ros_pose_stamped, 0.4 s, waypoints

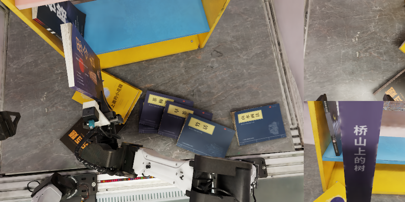R 276 137 190, 99 11 -5, 12 -99 7, 12. L 234 408 204, 45 3 -89, 8 -100 0, 61. Camera 142 -7 756, 18 -1 -98, -9 -100 0
right_pose: {position: {x: 0.2760, y: 0.1371, z: 0.1901}, orientation: {x: -0.723, y: -0.066, z: -0.688, w: 0.015}}
right_gripper: {position: 0.0119}
left_pose: {position: {x: 0.2340, y: 0.4082, z: 0.2036}, orientation: {x: -0.972, y: -0.038, z: -0.232, w: 0.008}}
left_gripper: {position: 0.0608}

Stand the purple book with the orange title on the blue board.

right_pose: {position: {x: 0.4040, y: 0.1532, z: 0.1864}, orientation: {x: -0.720, y: -0.061, z: -0.691, w: 0.021}}
right_gripper: {position: 0.0000}
left_pose: {position: {x: 0.2340, y: 0.4082, z: 0.2040}, orientation: {x: -0.972, y: -0.037, z: -0.233, w: 0.008}}
left_gripper: {position: 0.0613}
